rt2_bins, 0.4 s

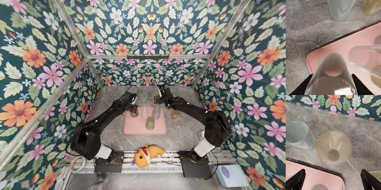R 436 -90 169, 71 18 -68, 25 -97 1, 92. L 353 150 136, 45 -21 -87, -41 -91 1, 63. Camera -46 64 803, 63 0 -78, -1 -100 0

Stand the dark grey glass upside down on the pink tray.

0 128 128 128 128 128 128 0 128 128 128 128 128 128 111
